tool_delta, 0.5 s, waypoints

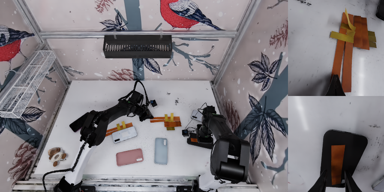R 312 871 370, 1 100 4, 8 -5 100, 32. L 39 896 534, 73 69 1, 19 -19 -96, 0. Camera 912, -1 78 62, 100 1 0

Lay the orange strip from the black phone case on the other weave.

R502503518508501501501 L490501503499497497500
